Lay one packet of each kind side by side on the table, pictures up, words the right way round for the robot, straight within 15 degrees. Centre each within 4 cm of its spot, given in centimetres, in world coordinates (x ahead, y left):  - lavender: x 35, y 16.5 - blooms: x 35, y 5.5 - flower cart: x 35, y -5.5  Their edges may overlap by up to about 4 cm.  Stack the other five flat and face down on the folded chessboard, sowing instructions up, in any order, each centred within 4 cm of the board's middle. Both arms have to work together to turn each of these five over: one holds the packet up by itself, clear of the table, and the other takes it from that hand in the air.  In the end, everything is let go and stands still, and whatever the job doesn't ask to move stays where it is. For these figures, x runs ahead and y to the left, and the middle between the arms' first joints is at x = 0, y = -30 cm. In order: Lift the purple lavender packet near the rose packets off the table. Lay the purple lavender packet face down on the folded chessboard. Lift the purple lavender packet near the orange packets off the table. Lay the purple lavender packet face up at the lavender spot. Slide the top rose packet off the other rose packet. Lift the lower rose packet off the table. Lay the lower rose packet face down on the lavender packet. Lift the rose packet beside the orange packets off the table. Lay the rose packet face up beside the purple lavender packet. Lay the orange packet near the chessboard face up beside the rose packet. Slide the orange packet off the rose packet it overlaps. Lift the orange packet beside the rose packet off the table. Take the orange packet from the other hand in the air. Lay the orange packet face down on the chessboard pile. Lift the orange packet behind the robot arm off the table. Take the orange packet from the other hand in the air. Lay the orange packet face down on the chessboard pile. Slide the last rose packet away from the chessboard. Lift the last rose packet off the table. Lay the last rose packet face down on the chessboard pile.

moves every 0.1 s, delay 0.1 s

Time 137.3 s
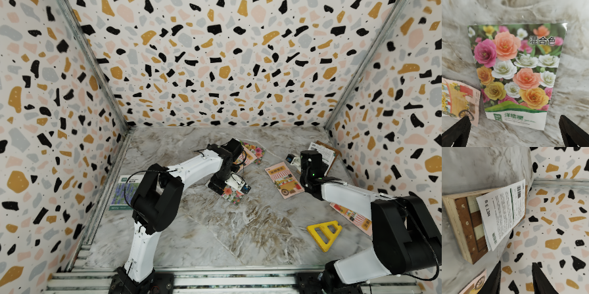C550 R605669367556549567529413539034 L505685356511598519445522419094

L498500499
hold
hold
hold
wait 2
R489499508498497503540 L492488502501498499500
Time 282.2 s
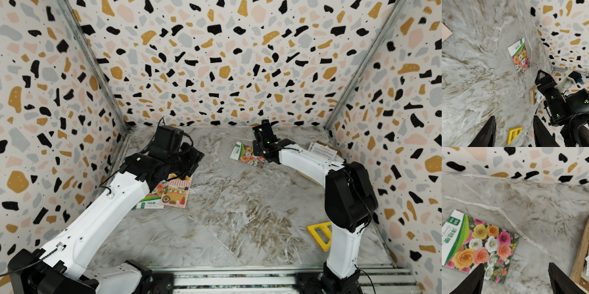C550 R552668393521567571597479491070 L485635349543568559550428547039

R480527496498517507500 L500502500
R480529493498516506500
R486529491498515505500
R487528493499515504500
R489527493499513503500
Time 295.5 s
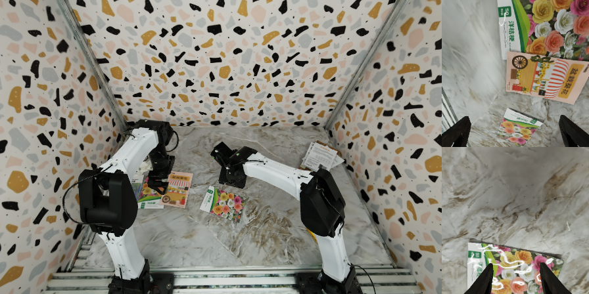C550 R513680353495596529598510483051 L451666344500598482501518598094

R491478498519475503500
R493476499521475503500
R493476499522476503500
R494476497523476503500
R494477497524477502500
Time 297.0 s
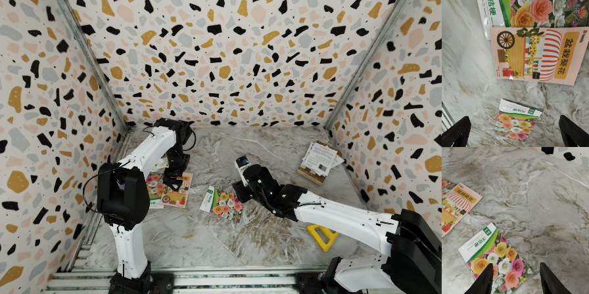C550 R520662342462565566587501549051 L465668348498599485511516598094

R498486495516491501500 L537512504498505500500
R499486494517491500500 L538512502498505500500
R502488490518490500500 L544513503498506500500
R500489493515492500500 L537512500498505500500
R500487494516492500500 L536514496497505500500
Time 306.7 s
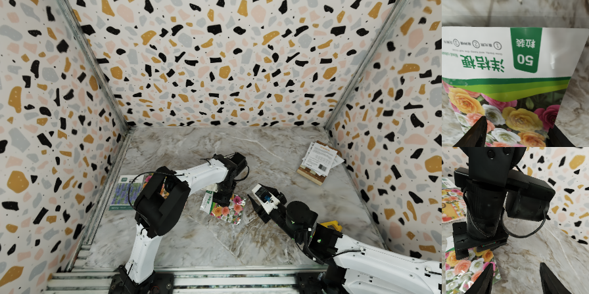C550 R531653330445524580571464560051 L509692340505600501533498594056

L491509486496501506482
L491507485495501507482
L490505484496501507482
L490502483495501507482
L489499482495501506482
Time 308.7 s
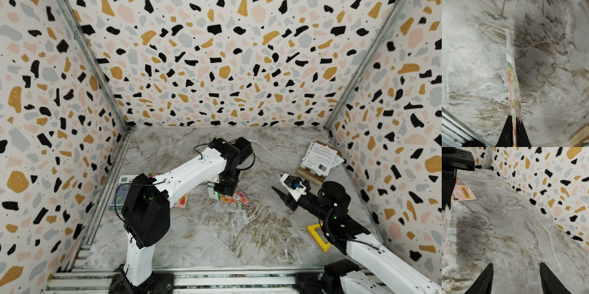C550 R555654339438529573564465568051 L513666337511599504535492593004

R496498489502483504500 L529473525512507484497
R496499492501486503500 L526476523511507486497
R496498494502490503500 L526475523511506487497
R493494493503492502500 L524477522511506488497
R494493495503494502500 L522479521510506489497
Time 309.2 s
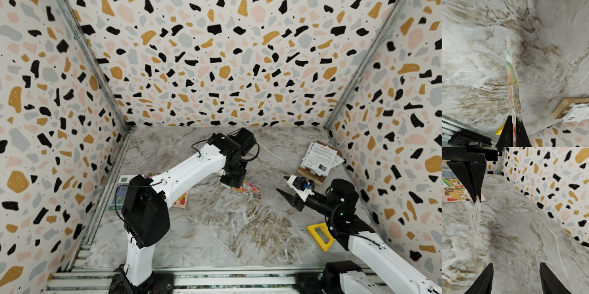C550 R557655337429527565557467575051 L521659343526596514538477590004

R496495496502496501500 L518481518509505490497
R497496497502497501500 L514483516508504492497
R498497498 L512484515507504493497
R499497499 L510484514507503493497
L510483513507503494497
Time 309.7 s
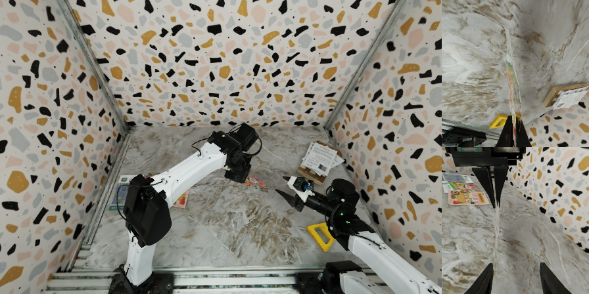C550 R556654336426525563554466577051 L526656347534592518539469587004

L509483512506503494497
L509483512506503494497
L509483512507503494497
L507486511506503495497
L505488509505502496497
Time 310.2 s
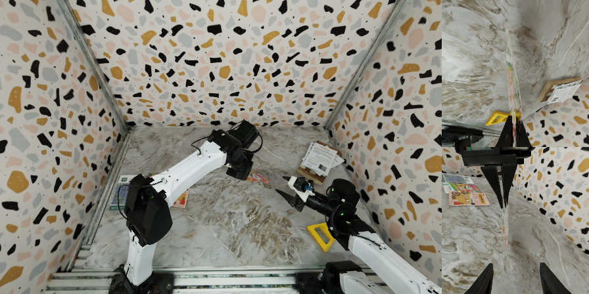C550 R556653336426524562554466577051 L528653349538590521539464585004

L504488509505502496497
L503489508504502497497
L503489508504502497497
L503489507504501497497
L502491506504501497497
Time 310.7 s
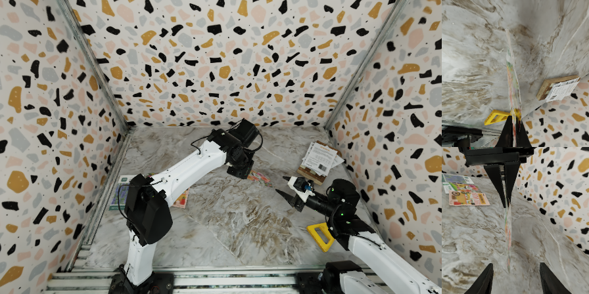C550 R556653336426524562554466577051 L529652350540589522540462584004

L502494503503501498497
L501495502
L500496500
L499497499
L499497499
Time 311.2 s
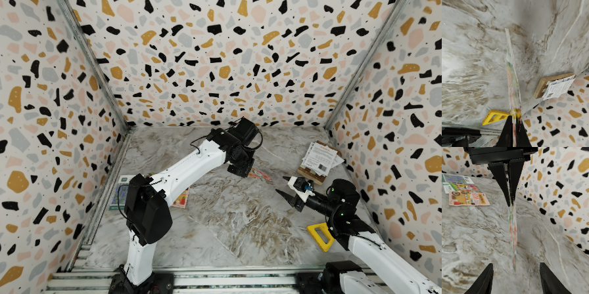C550 R556653336426524562554466577051 L530651351541588524540459582004

L499497499
L499497499
L499497499
L499498499
L499498499
L499498499
L499498499
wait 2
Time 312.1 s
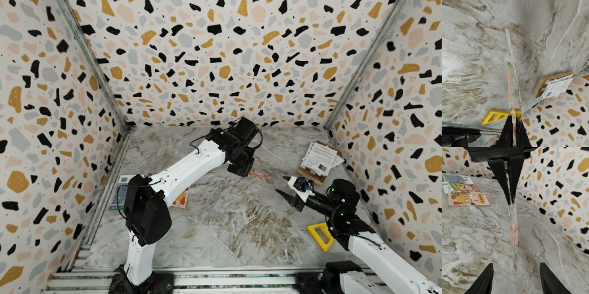C550 R556653336426524563554466577051 L530650351542587524540458582004

hold
L499502499
hold
hold
hold
hold
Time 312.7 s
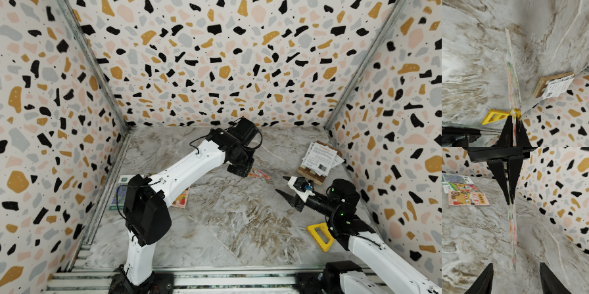C550 R556653336426524563554466577051 L530650351542588524540459582004

hold
R492503506
R486504511
R485505513
R486500514501501501495
R489494515503501501495
R489492514503501501500
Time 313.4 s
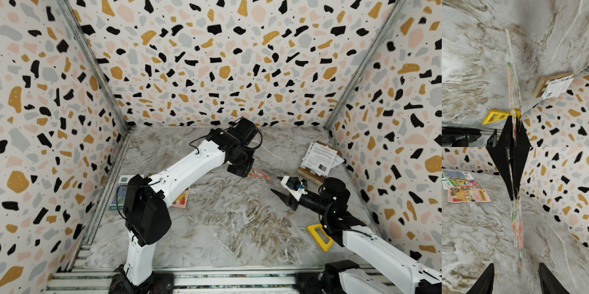C550 R552658339426528562553467578047 L530650351542588524540459582004

R490489514504501502500
R490486514505501502500
R492486512505501502500
R492486512504500502491
R491487512504500502491
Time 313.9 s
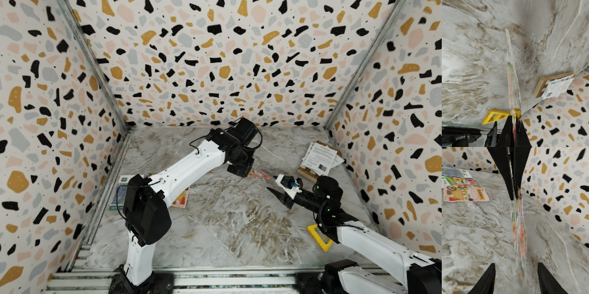C550 R549660341427528562553467578044 L530650351542588524540459582004

R490488512503500502493
R492488510503500502483
R494487508503500503484
R496487507503500503492
R495488506503500502500
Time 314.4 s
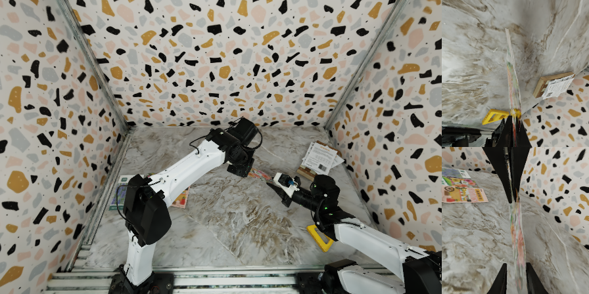C550 R548660343427528563554466577021 L530650351542588524540459582004

R496489506503500502500
R496489506502500502500
R496490505502499502491
R497492503502499501491
R498497501501499501488
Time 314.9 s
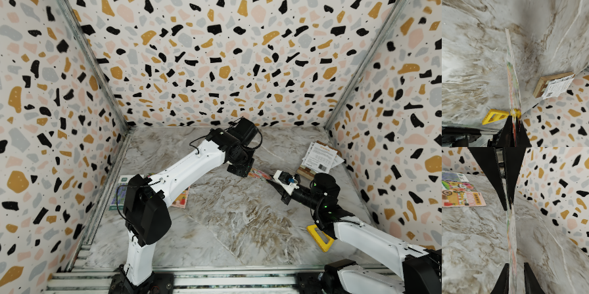C550 R547657344427525563554465577015 L530650351542588524540459582004

R499499500500500500490
R500499500500500500494
L500501498
hold
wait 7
L499501499499500501537
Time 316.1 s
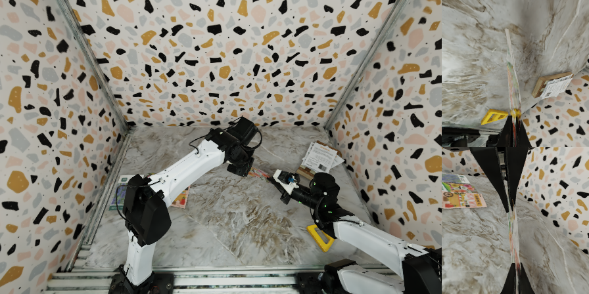C550 R547657344426525563554466577004 L530650352542587525539458582004

L500501500499500501537
L501500501500500500523
R500502499 L503497504
R500503499 L504497505
R500503499 L504497505
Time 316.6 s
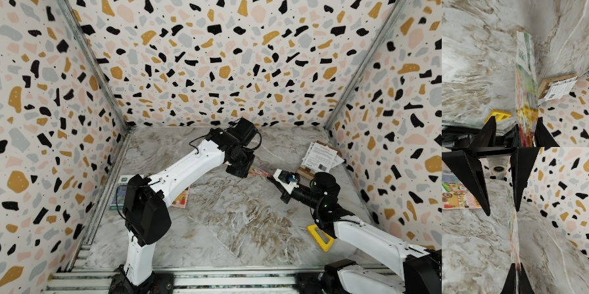C550 R547656344426524563554465577004 L528651350540589522540461583039

R500503499 L504498504
R500503499 L504499503
R500503499 L500494501
R500503499 L495488499
R500503499 L489478494
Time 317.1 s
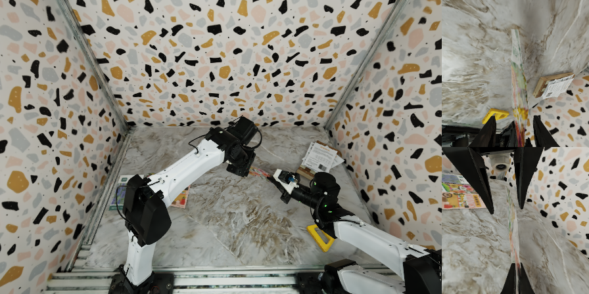C550 R547656344426524563554465577004 L529649351542588524539459582039

R500503499 L483471489
R503502504501502499497 L470472496500497500500
R506502509503504497497 L460474505502494499500
R509501513504506496497 L454481512503491499500
R513499518506509494497 L453491514502490499540
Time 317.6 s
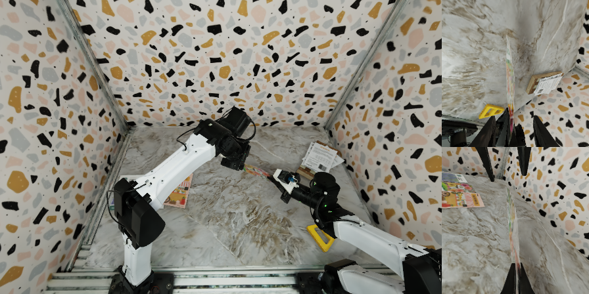C550 R547657345428525564555464575004 L522639353543586529534455583039

R516496523508511492498 L456498514502490500540
R518493527510512491497 L458499515504490499536
R520491530510513491497 L458497516505490498517
R522489530511513491498 L457495515507490498508
R522489529511513491498 L457494516507489498500
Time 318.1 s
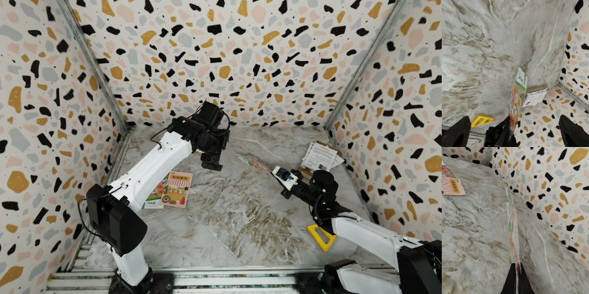C550 R552658352439527574559453566004 L504638359539584537521453586094

R523489528511514490498 L457496514508489498500
R523489527510514490498 L457497514508489498500
R525488527510514490498 L455499512508489499500
R526488527510514489498 L455498511508488499500
R527489526509514489498 L454499510508488499500
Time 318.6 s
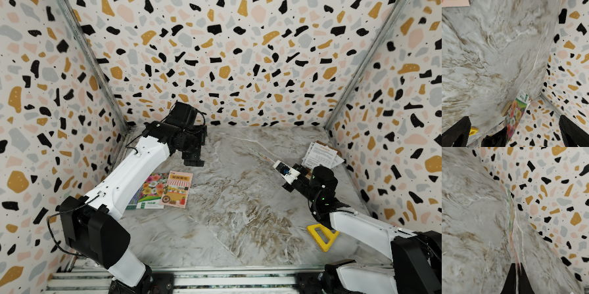C550 R560658360454527584561440552004 L486637365535580548505447584094

R526489525509514489498 L455500508508488500500
R527489524508514489498 L454500506509488500500
R528489523508514489498 L454501504509488500500
R528489522508514489498 L454501503509488500500
R529490521507515489498 L454501501509488501500
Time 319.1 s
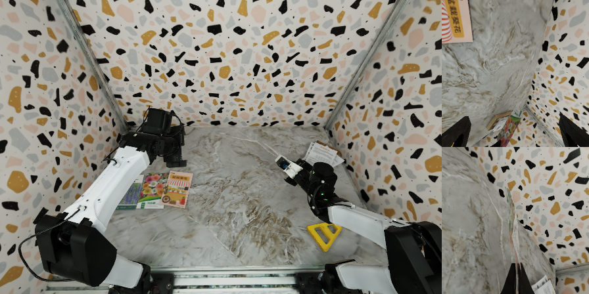C550 R568657367471527592558429539004 L468638366526576560490441580094

R529490520507515488498 L455502499509488501500
R529489520506515488498 L455504498509488501500
R530490518506515488498 L455504496509487502500
R531490517506515489498 L455504494509487502500
R531491516505515489498 L455504492509487502500
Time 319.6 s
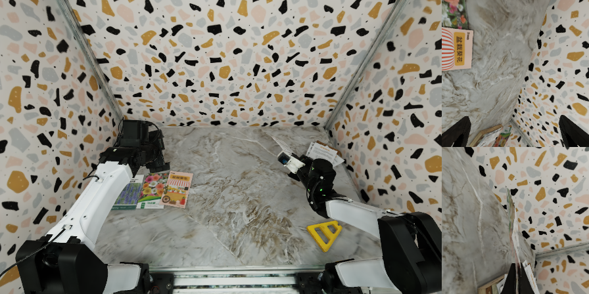C550 R578658373490526596552419527004 L449641365515571569477435572094

R531492515504515488498 L455504490510487502500
R530491515504515488498 L456506489510487503500
R531492513504515488498 L457506488509487503500
R531493512504515488498 L459506486509487504500
R532494510503515488498 L459506484509486504500
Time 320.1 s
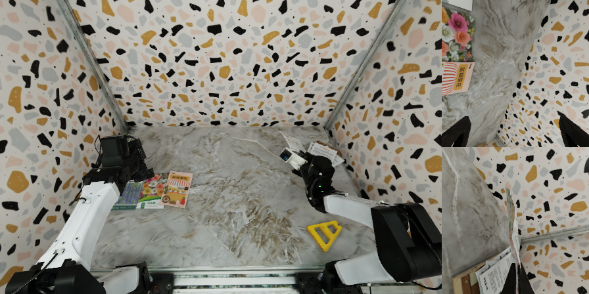C550 R587658377510525596543411519004 L432644359501565576465429561094

R531493510503515489498 L460507482509486504500
R531493509502515489498 L460508480509486504500
R530494508502515489498 L461508478509486505500
R530495507501515489498 L462509477509486505500
R530498505500515489498 L464509476509486505500
